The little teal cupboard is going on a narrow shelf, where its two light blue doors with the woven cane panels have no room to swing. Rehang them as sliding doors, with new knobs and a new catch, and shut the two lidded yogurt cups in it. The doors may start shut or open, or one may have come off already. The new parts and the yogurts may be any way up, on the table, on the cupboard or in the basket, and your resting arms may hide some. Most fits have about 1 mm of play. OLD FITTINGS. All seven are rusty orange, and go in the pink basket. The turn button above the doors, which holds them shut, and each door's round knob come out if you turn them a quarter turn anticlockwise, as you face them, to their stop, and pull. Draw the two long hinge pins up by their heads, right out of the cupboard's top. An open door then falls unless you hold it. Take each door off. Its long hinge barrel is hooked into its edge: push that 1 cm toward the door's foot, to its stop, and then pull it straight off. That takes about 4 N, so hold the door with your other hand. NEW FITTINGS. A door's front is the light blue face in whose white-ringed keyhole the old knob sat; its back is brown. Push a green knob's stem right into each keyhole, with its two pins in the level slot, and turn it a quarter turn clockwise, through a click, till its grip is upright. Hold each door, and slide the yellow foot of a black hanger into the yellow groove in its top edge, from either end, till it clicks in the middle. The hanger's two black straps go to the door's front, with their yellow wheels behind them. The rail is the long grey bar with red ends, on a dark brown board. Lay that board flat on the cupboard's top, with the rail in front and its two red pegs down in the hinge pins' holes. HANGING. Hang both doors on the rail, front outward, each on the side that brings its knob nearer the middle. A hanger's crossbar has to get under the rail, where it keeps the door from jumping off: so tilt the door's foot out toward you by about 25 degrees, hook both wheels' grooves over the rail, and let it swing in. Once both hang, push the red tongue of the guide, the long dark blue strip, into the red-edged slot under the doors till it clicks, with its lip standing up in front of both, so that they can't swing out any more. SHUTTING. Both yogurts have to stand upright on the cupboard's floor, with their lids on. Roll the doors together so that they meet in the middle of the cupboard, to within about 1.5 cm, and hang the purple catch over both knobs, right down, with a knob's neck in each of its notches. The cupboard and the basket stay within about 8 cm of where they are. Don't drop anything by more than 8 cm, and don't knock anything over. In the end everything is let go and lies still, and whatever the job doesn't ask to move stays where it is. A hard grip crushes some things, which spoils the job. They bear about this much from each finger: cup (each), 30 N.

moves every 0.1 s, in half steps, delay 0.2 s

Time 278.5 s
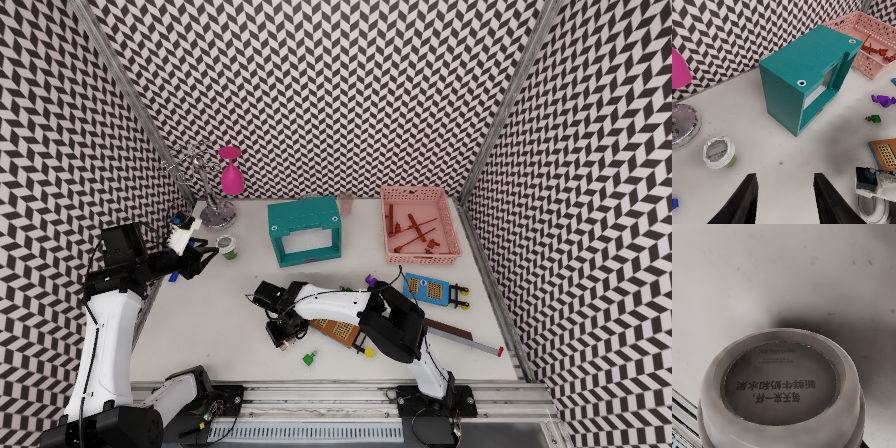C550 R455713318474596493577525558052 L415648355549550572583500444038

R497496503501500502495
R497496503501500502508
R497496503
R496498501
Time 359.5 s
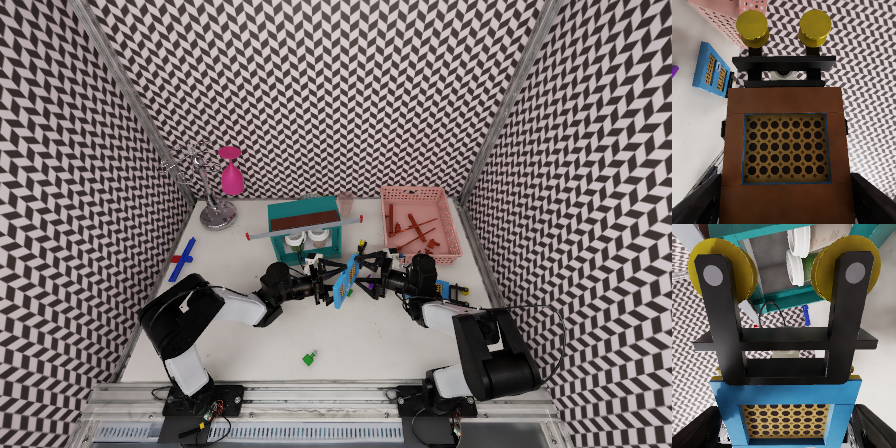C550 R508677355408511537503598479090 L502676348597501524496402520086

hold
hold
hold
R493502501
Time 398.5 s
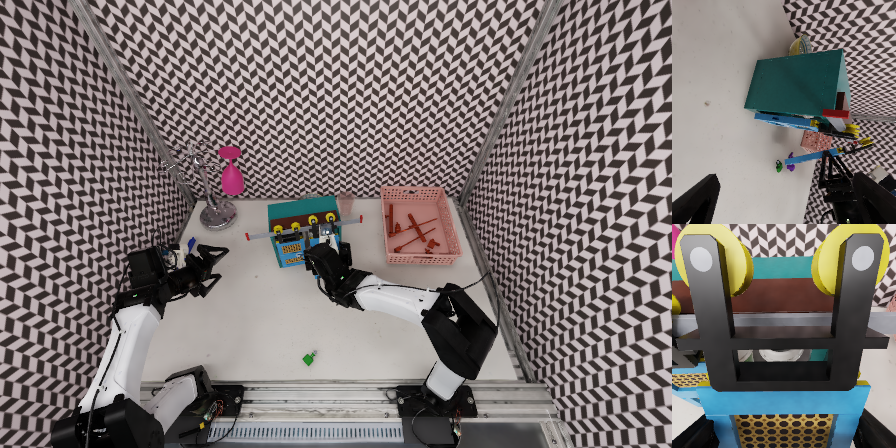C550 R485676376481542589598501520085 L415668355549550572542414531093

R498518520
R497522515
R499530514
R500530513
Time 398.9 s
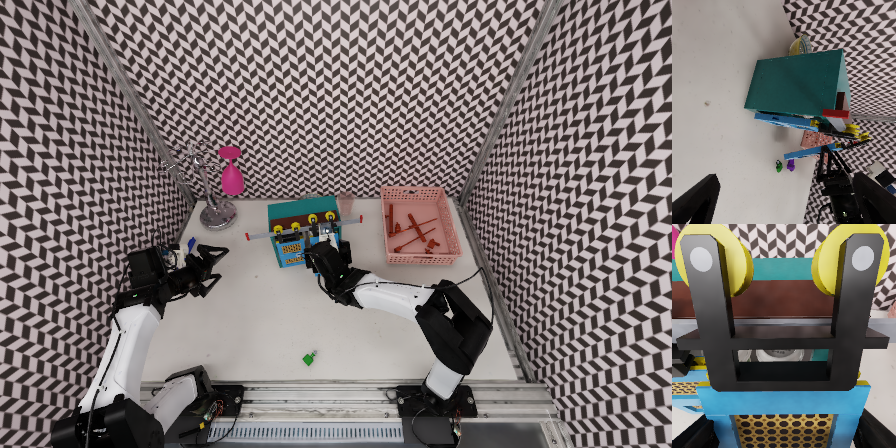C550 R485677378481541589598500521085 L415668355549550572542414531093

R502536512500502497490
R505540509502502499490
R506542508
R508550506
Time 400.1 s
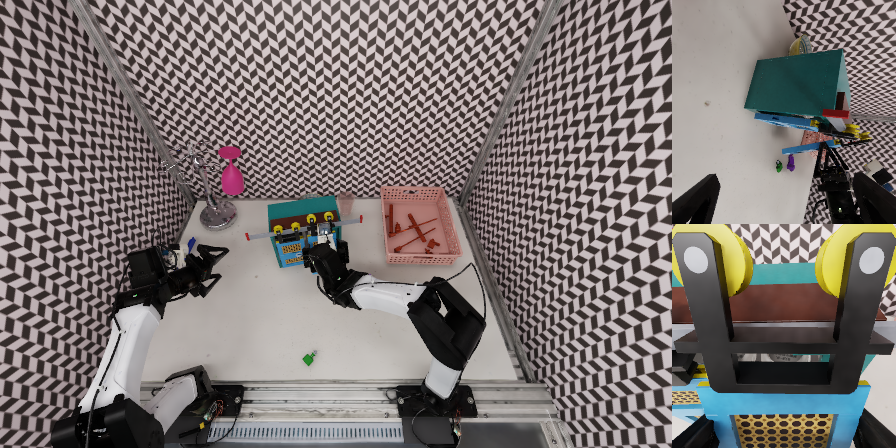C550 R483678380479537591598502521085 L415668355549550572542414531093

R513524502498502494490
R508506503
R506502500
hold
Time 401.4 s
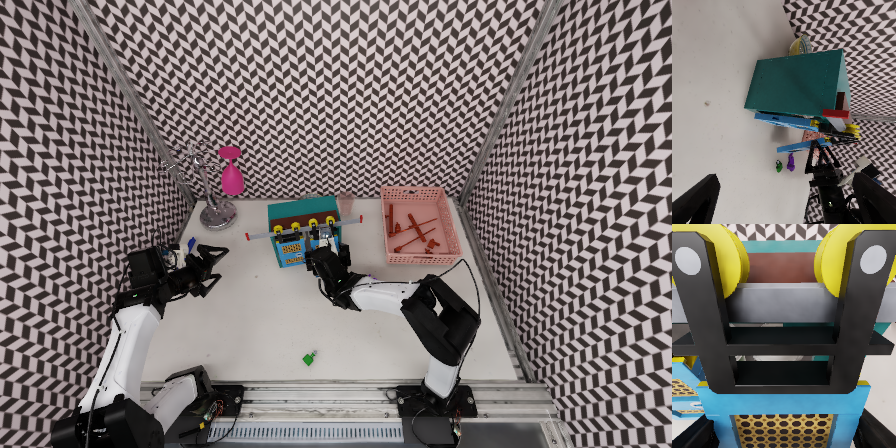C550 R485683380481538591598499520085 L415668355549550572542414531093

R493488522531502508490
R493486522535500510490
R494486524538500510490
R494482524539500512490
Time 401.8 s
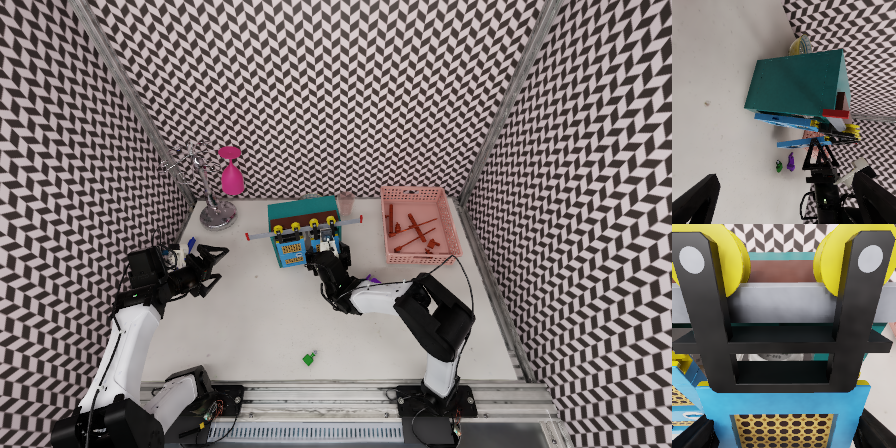C550 R485684382481529594598499520085 L415668355549550572542414531093

R491482523539500512490
R492486518531500508490
R492490512524498506490
R491494508517498504490
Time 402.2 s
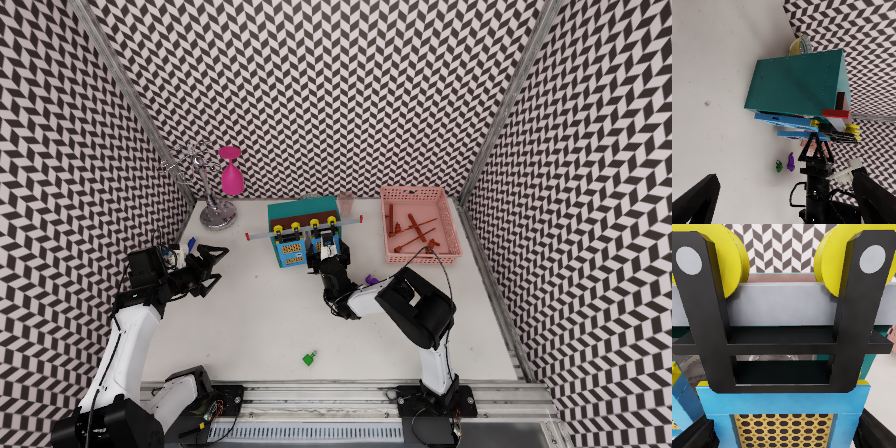C550 R485684385481513597598499519085 L415668355549550572542414531093

R491500508515498503490
R491500505511498504490
R493500504508496503490
R491502502
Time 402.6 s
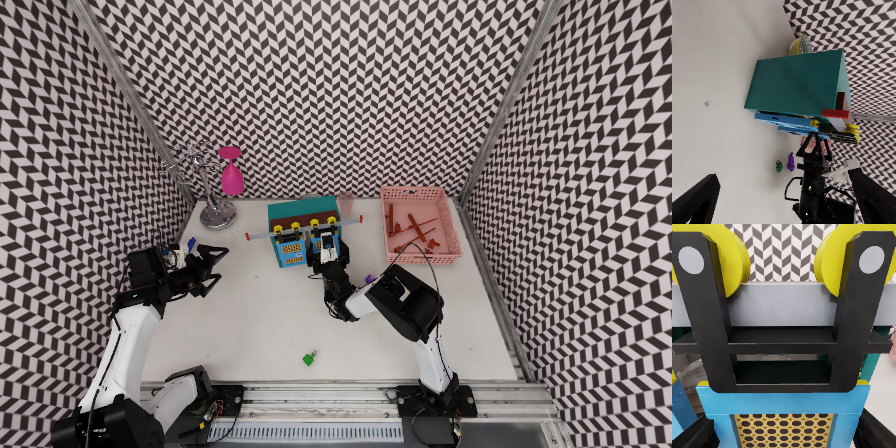C550 R485684387482504598598499519085 L415668355549550572542414531093

R491502502
R491502502
R490502501
R490502501
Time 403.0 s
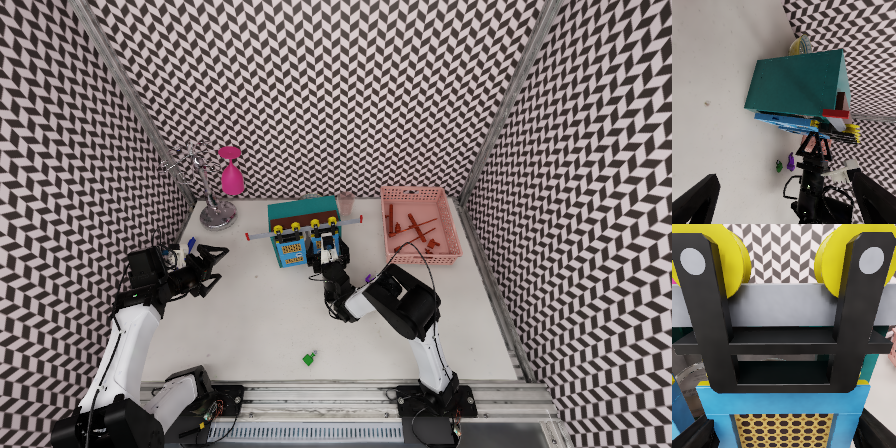C550 R485684387482502598598499518085 L415668355549550572542414531093

R493500501
R493502501
R493502501
R496502501
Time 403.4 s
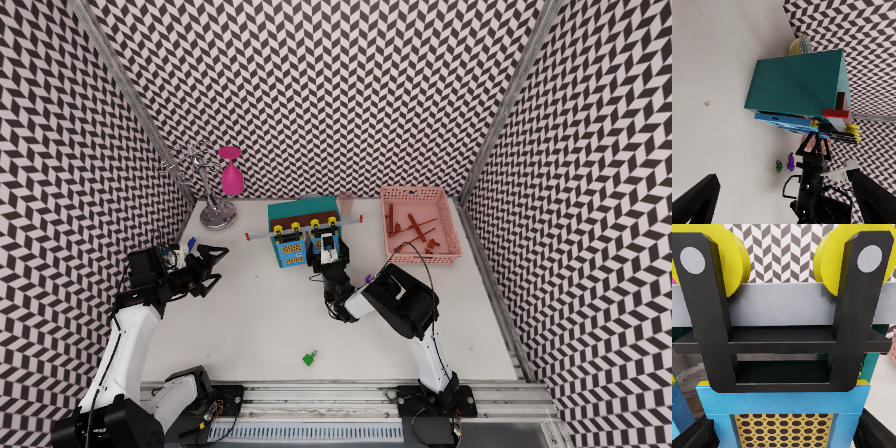C550 R484684387481501598598500519085 L415668355549550572542414531093

hold
hold
hold
hold
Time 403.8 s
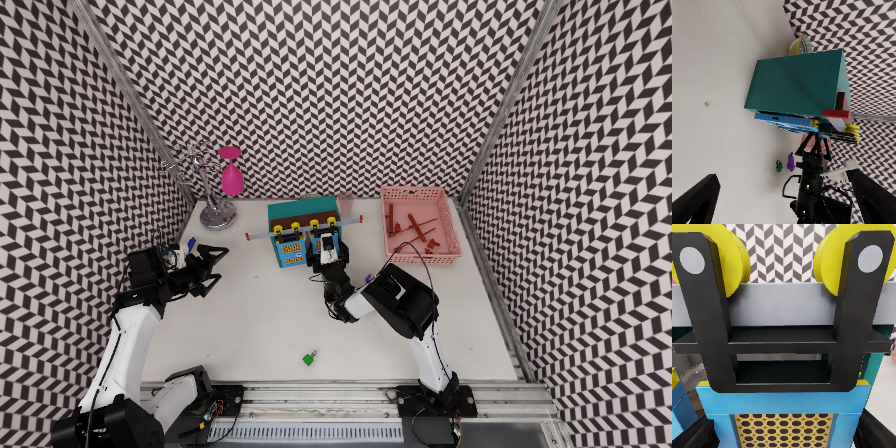C550 R484684387480501598598500520085 L415668355549550572542414531093

hold
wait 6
R500500500499502498514
R500500500499502498509
R502500499499500498508
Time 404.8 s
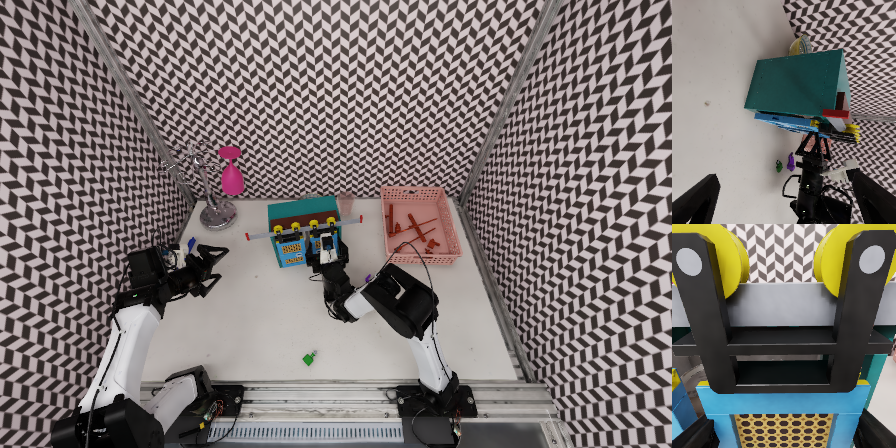C550 R484684387480501598598500520085 L415668355549550572542414531093

hold
hold
R502496499
R502496499
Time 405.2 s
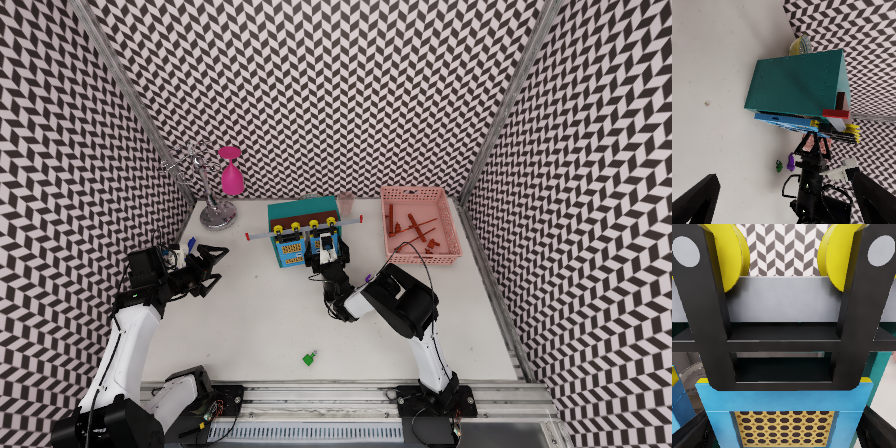C550 R484685387480502598598499520093 L415668355549550572542414531093

R502496499
R502496499
hold
hold
R502496499
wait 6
R502496499
R500496500
hold
hold
hold
R502496490 L484510503495490510500
R503494482501502502500 L470522508492482518500
R507494465 L454534511487472527493
R512492456503504503500 L445540513483464533493
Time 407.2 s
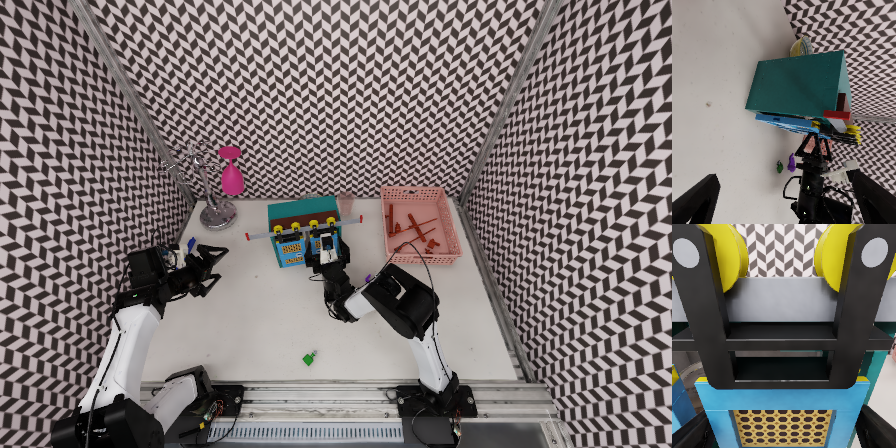C550 R484685387480502598598499520093 L415669355547551572542415532093

R510496431 L442544515482462534492
R509500418501500502500 L442542515482460534495
R508500435 L451532513485468526500
R505494466 L449528517488466529495
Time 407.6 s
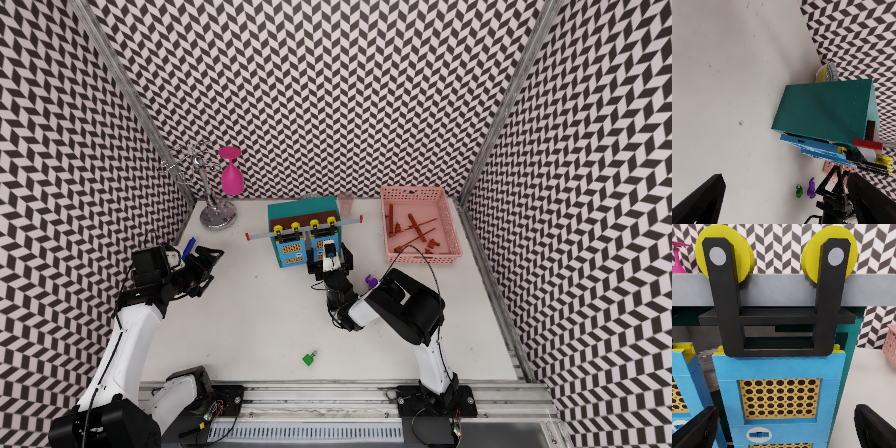C550 R486685379480503598598498520093 L408674357528561574549425544084

R503492492504504505500 L444526521489464530500
R503496497 L441528527490460535493
L437526530490458538495
L434524533490456538494
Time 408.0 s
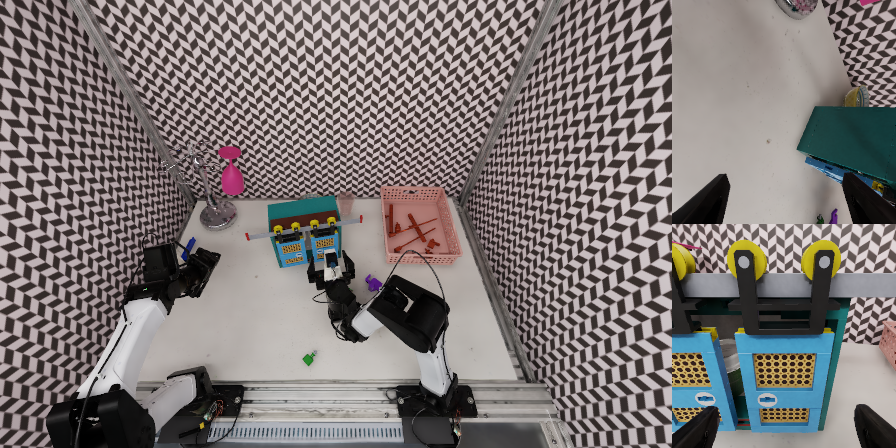C550 R487684373480502598598499520093 L402680359510570571551436557078

R499504498 L432522534491456539500
R497506497 L431516536493454541493
R497506497 L430512539494456542495
R497506497 L432510540494456542493
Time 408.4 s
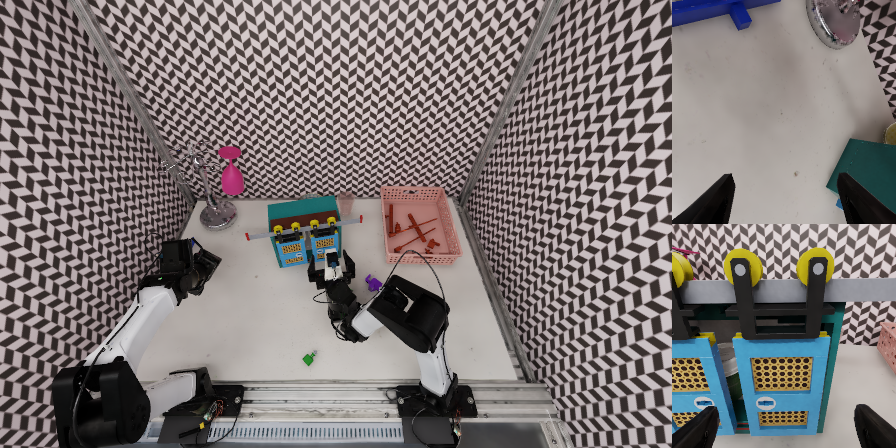C550 R488684373481501598598500519093 L395688363487577563551451571071

R497508500 L432512540494454542495
R500508500 L434512540494454542493
R500508500 L434512540492456543500
R500508500 L435512537491456542494
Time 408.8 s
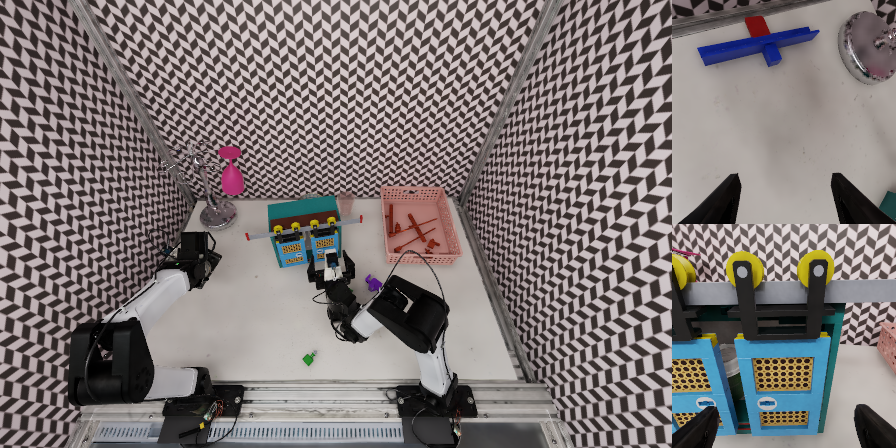C550 R487683373481500598598500519093 L388694368463577552545466583062

R498508501 L435514535490456543500
R498508501 L436516533488456544494
R500506500 L438520529484456546495
L441520524482458544493
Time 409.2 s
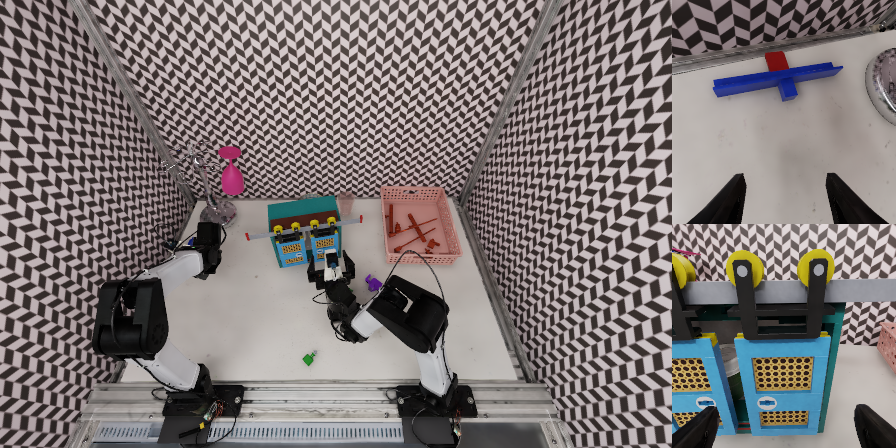C550 R487684373481501598598500519093 L379699376442572538534479592055

L445516516481462542500
L456508504484470537500
L463502500485476531500
L472500498488480526500
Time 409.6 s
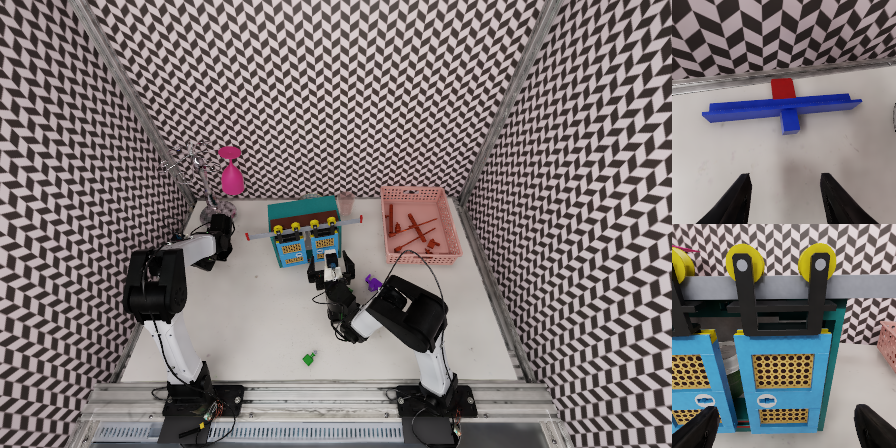C550 R487684373481501598598500519093 L372705384426563522520489597048

L477500501488484523500
L480502498488486520500
L483504496489488518500
L486504496489490518500
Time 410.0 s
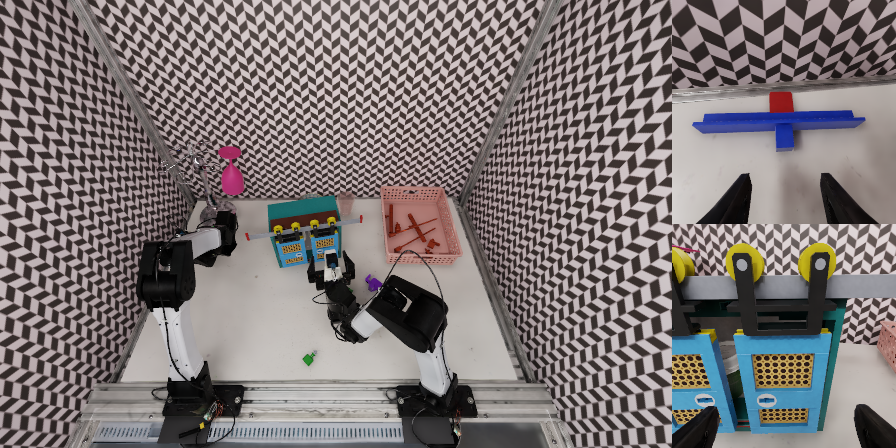C550 R487684373481501598598500519093 L369707387419557515513492599048

L486504496489492518500
L486504496487492516500
L488502495489492515500
L489498491489494515500
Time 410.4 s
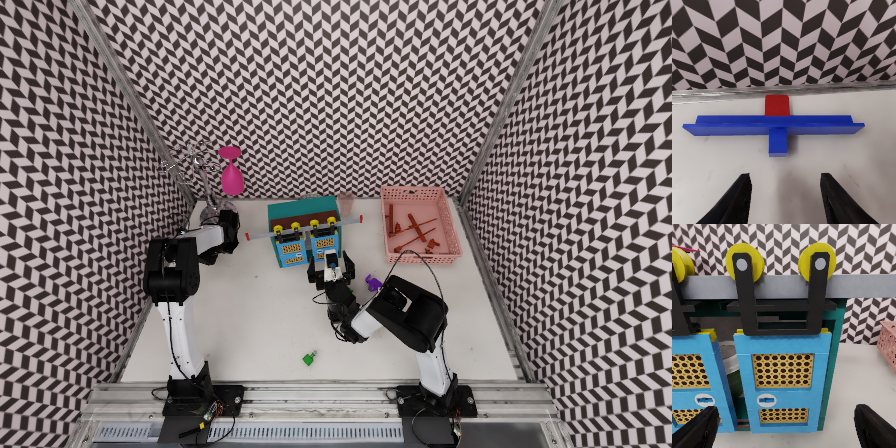C550 R487684373481501598598500519093 L368708390417555512510494599048

L490496485490494513500
L491496484489496512500
L491498484489496512500
L491498487489496512500
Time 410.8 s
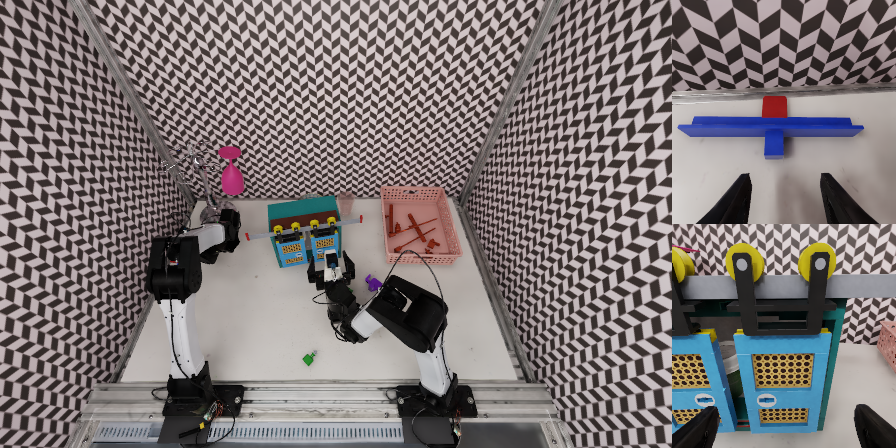C550 R487684373481501598598500519093 L368708390417554511509494599048

L492498488492496509500
L495498491495498507500
L498498494
hold
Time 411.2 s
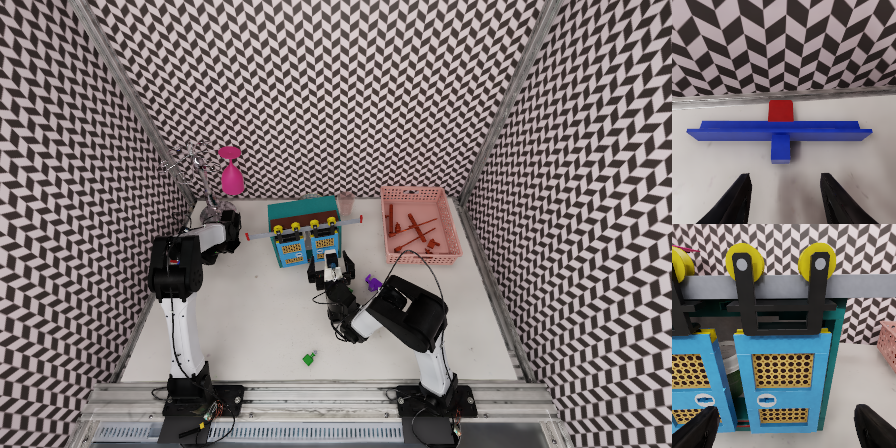C550 R487684373481501598598500519093 L367708389414551507507498600048

hold
hold
hold
L493512501
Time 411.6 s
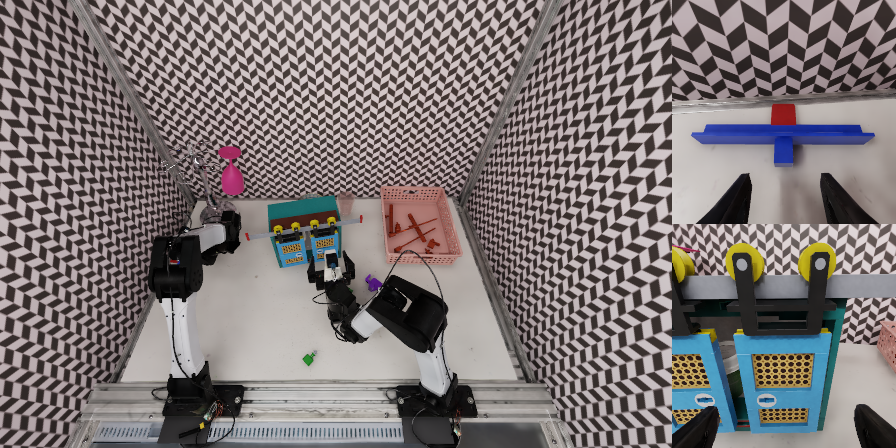C550 R487684373481501598598499519093 L366708389414550507507499600048

L483522504500504500500
L474532504
L467536502
L473528505
L478526508
L482524507
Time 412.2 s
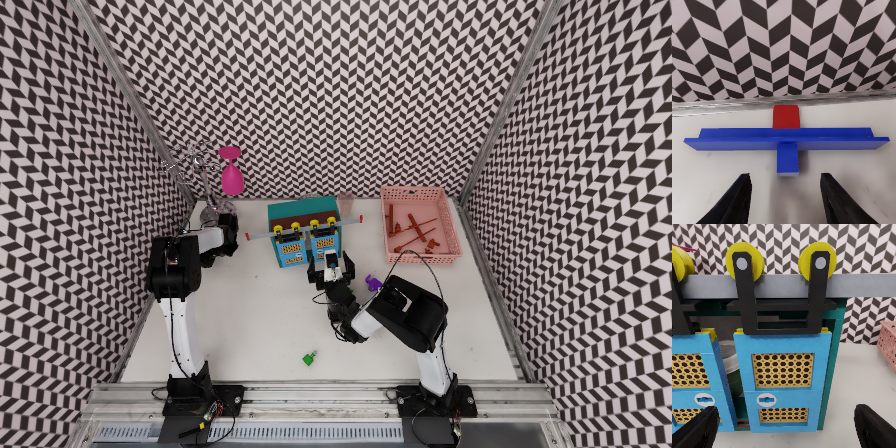C550 R487685373481501598598499519093 L363711388413549507507499600048

L483526504
L483524501
L484524500
L484524500
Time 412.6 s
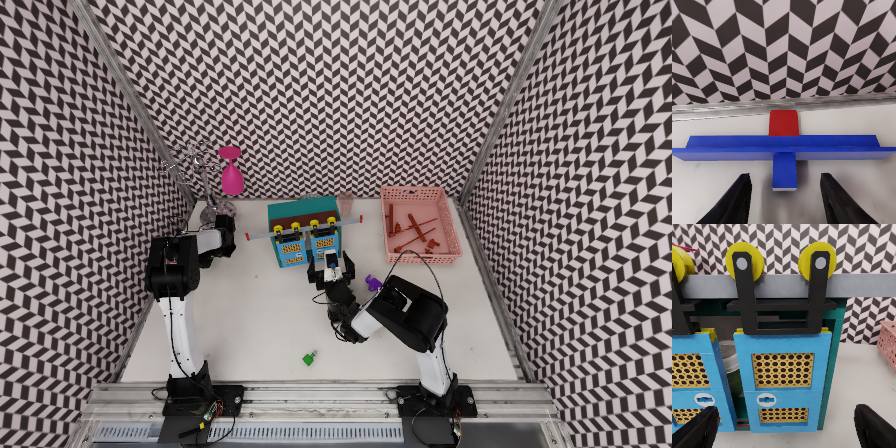C550 R487685373481501598598499519093 L360713389413548508508498600048

L484526500
L486526502
L490522501
L494518502
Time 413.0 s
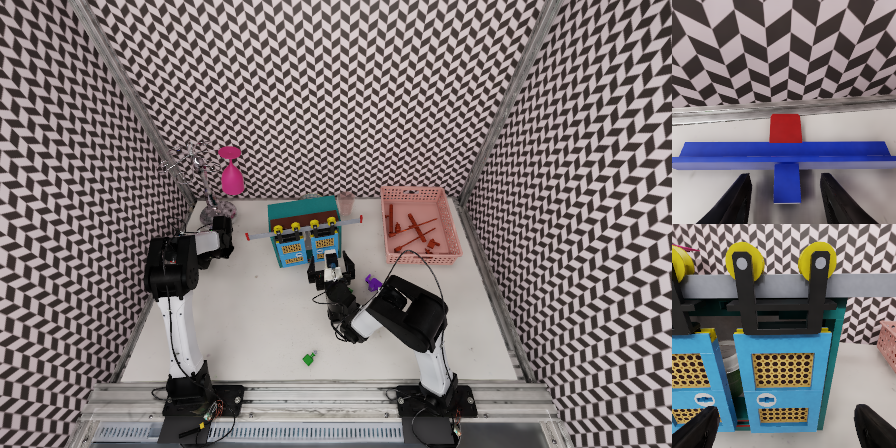C550 R487685373481501598598499519093 L358714389413548507508499600048

L498516501
L498516501
L498516501
L498516501
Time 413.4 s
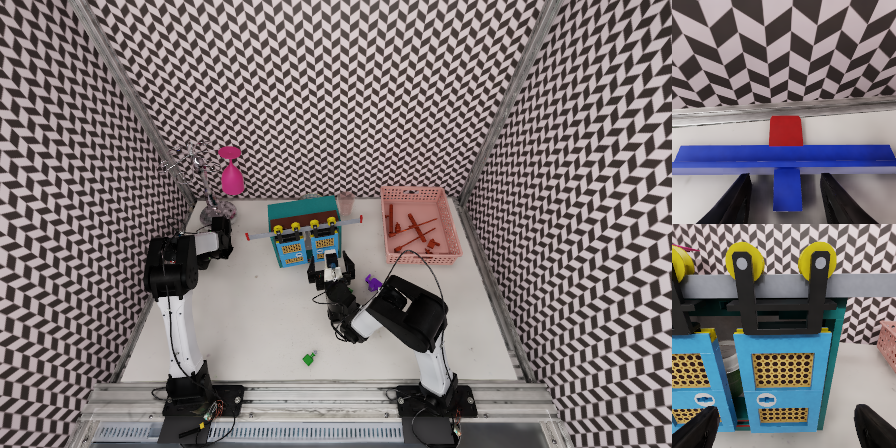C550 R487685373481501598598499519093 L357715389412548508508499600048

L500514500
L500512500
L501508502
L501504502
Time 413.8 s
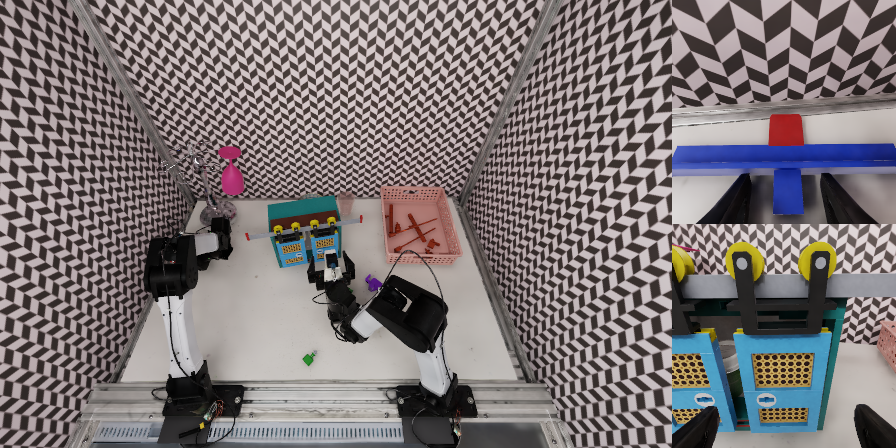C550 R487685373481501598598499519093 L357716389413549508508499600048

hold
hold
L500500500500500500460
L500500500500500500460
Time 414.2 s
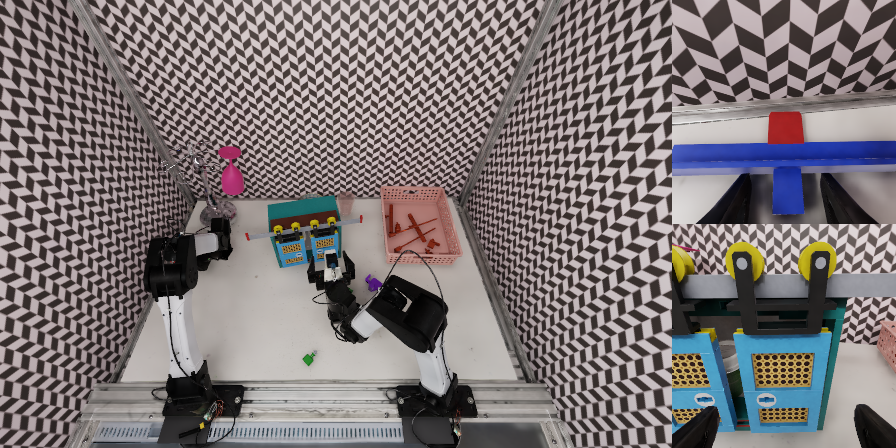C550 R487685373481501598598499519093 L357717389413549508509499600048

L500500500500500500472
L500500500500500500484
L502500499498500501483
L502500499498500501483
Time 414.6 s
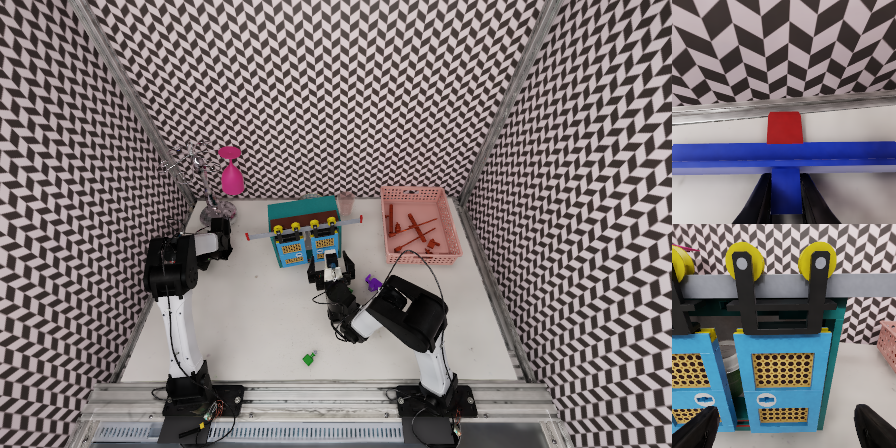C550 R487685373481501598598499519093 L357717389413549508509499600018

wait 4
R515506490488490492500 L503474500
R531512481477482485500 L504448502496502501490
R551508470470474483500 L514420501498514501490
R563506470466472485500 L525394502503524500490
R545520472467476486500 L524394503506522500490
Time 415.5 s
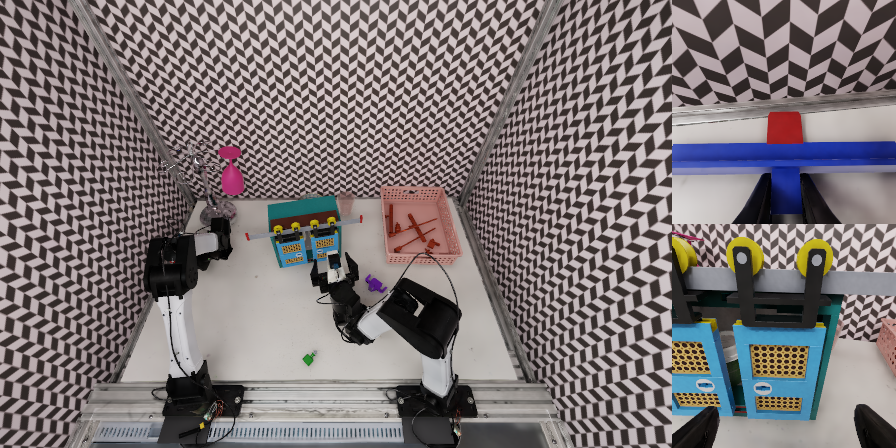C550 R491684370477507597597496524093 L357716389414550507509501600018

R541526468464472483500 L535396510514530501490
R543532464462470483500 L547416509517538501490
R548532464462474483500 L550436500513538502490
R551520461464472486500 L552434505514540501490
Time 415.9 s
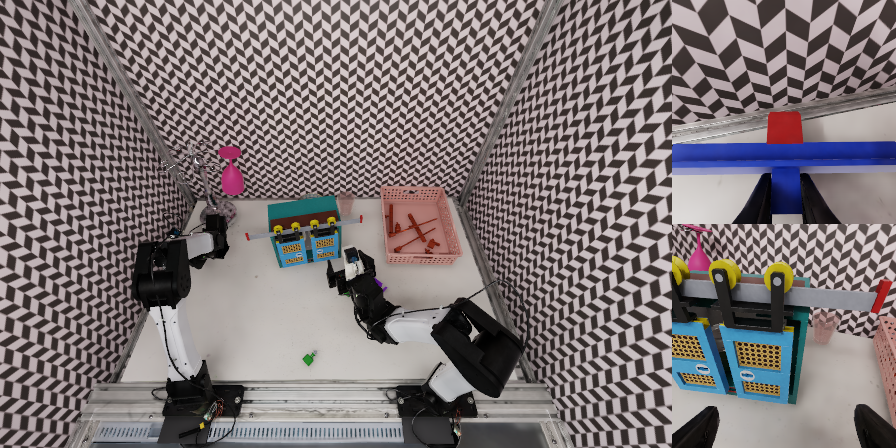C550 R501679367467518593594495534093 L360707385415551515520505598018

R549520456461468486500 L554428511520540502490
R546522458463470484500 L551428507518538500490
R546510458467470486500 L554428504518538500490
R543496461468468488500 L555430506518540500490
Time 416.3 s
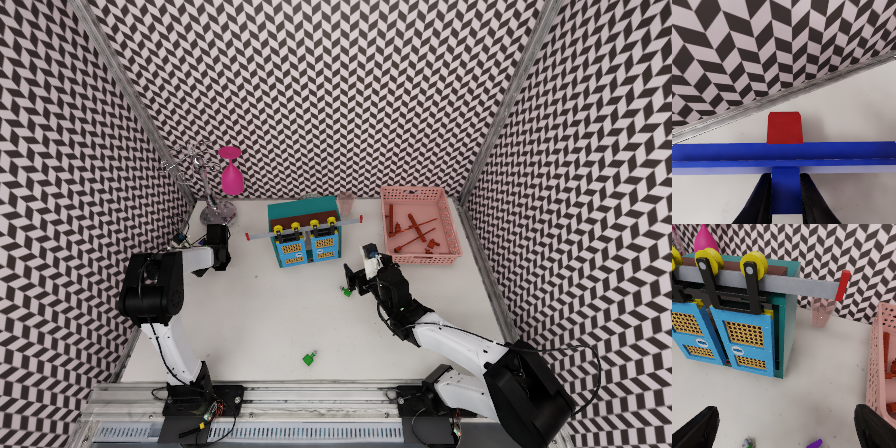C550 R513676363460531587590497543093 L368705380420553529538507592018

R544484468474470491500 L557436502518538500490
R546472474478474493500 L558436500518538500490
R546472477481476493500 L560436499518538500490
R551470480481480493500 L561438498517538499490
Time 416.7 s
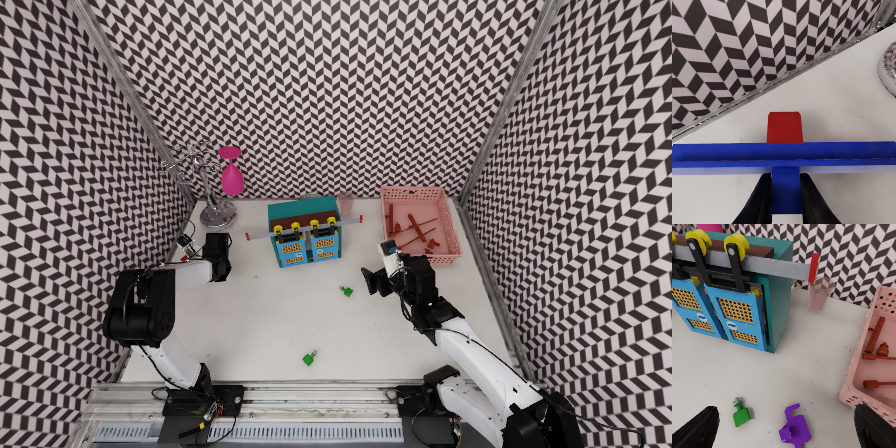C550 R524673359455542579587498550093 L375702376427554542554507584018

R528480484486482496500 L572438491517542499490
R503490485490482498500 L581438486519546497490
R485502486493484501500 L566444491519538497490
R487500490496488501500 L567446490519536497490
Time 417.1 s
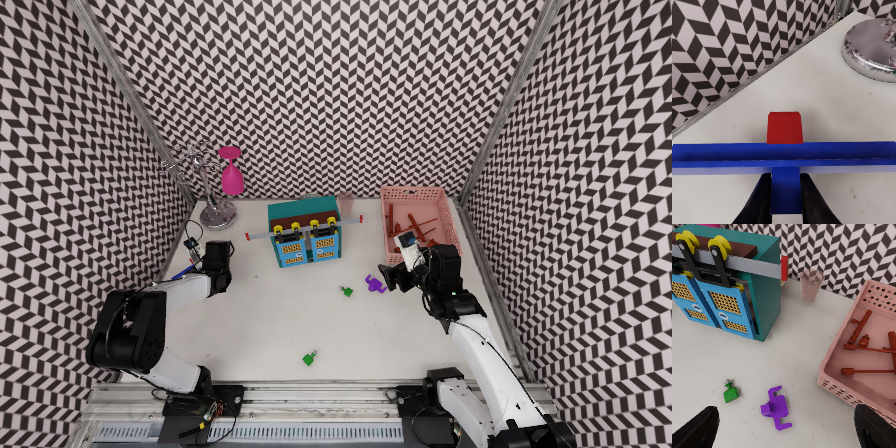C550 R534668358454548575585498553093 L384699371437555555569507572018

R489492499498492501500 L573448487519534497490
R490490501 L572454486516532497490
R493488504 L576454485516532497490
R497492505 L579460482515530495490
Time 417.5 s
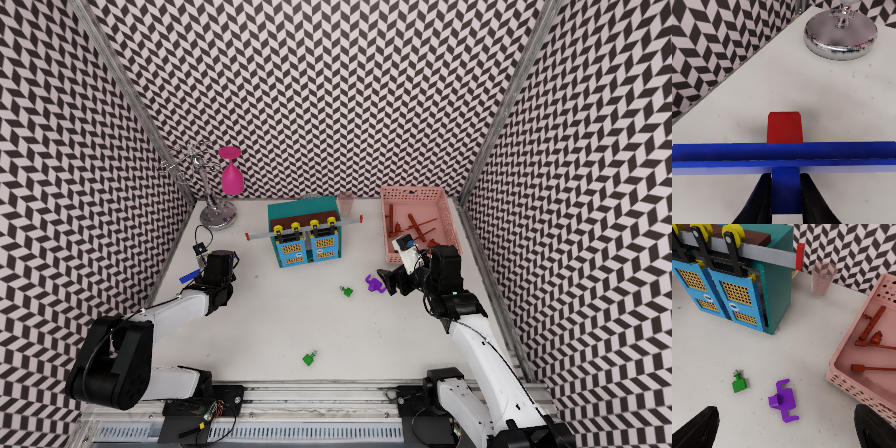C550 R532669356451551571582500557093 L395696366449555566581505558018

R500496503 L587468476513532497490
L590472479515528495490
L588474483516524494490
L586474484518518493490
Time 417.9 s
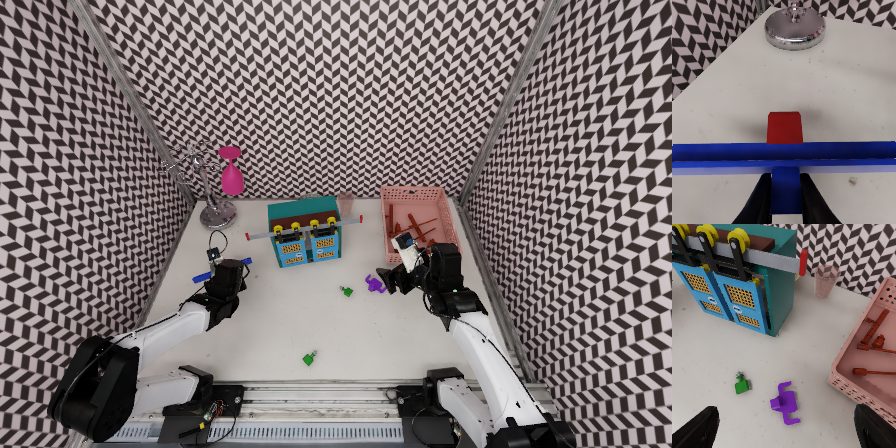C550 R532668356449550570581500559093 L408695362462554575590505543018

L556470492518508493490
L553472497518502490490
L560478499518500490490
L578484499518504490490
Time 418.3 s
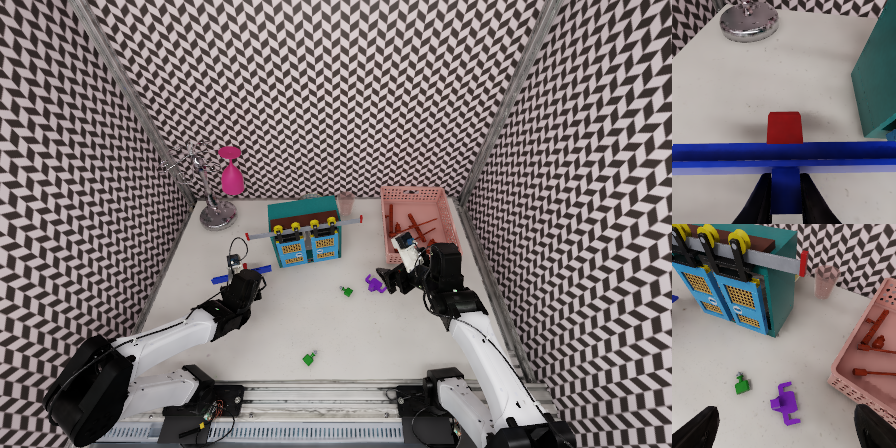C550 R531668356449550570581500559093 L422696358473554580596504529018

L565476505518502490490
L563470515521498487490
L572466523524496485490
L590474523523500483490
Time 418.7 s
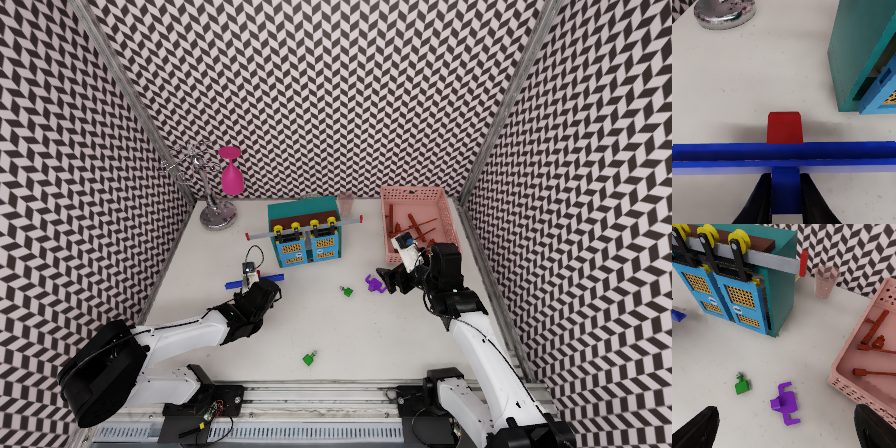C550 R531668356449550570581500559093 L431701355477556580597506523018

L575472523523498483490
L572472525521496482490
L577476529521494485490
L591484530520496486490
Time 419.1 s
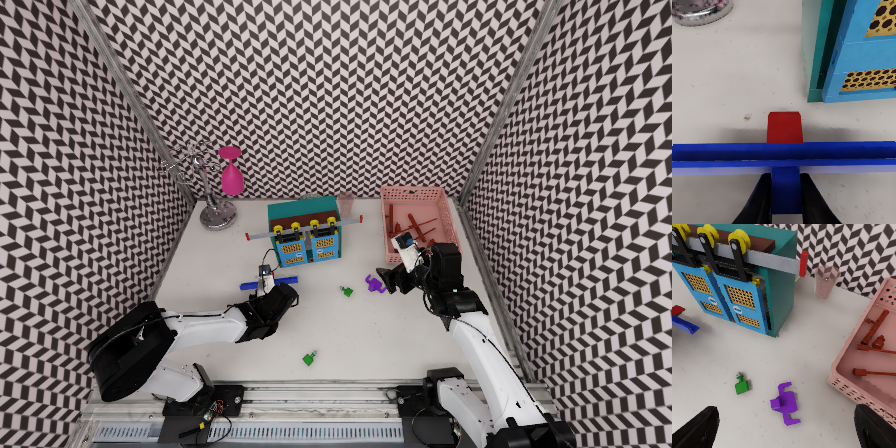C550 R531668356449550570581500559093 L442704355480555581598507519018

L575480526518496484490
L570480530518494484490
L573482533518494484490
L585488535518496487490
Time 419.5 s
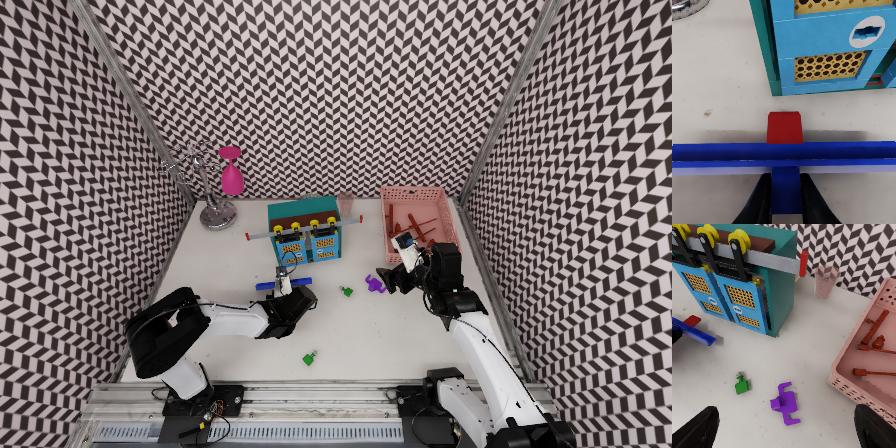C550 R531668356449550570581500559093 L453709357482555581598507518018

L574486529515496487490
L563480528515496487490
L553476528517494489490
L547478528515494490490
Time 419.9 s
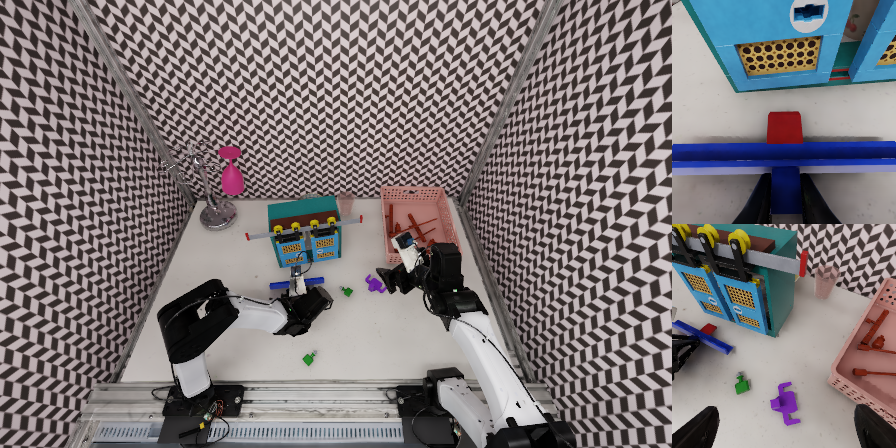C550 R531668356449550570581500559093 L463713360483555582598506517018

L544480523513494491490
L538476520513496491490
L533474517513496491490
L530474517512496492490
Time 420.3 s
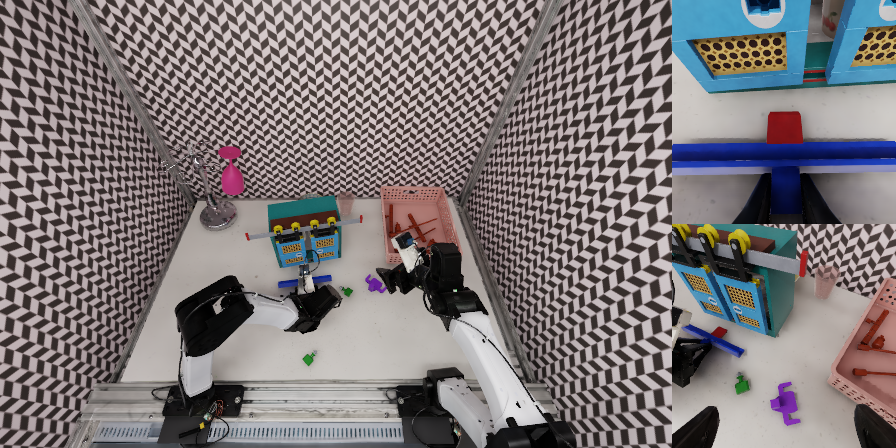C550 R531668356449550570581500559093 L469715363483554582598504518018

L530474517512496492490
L530476517512496492490
L529478512510496494490
L523478509510498494490
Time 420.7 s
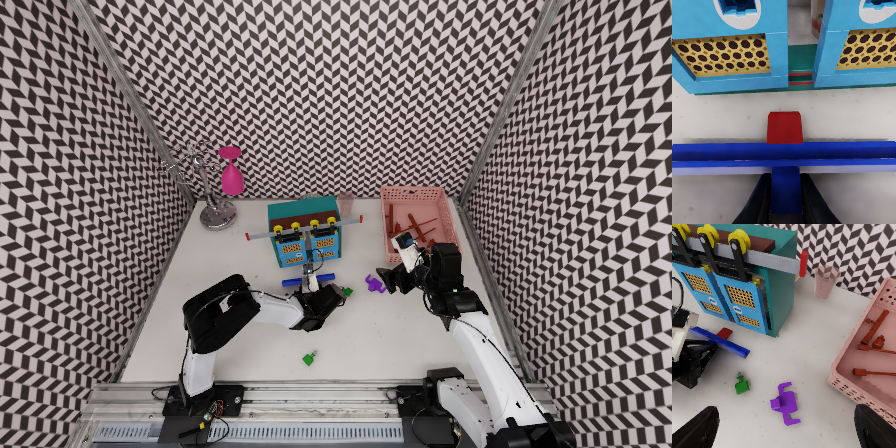C550 R531668356449550570581500559093 L471716365483554583598503518018

L519476507509498495490
L514476507509498495490
L514476507509498495490
L514476507509498495490
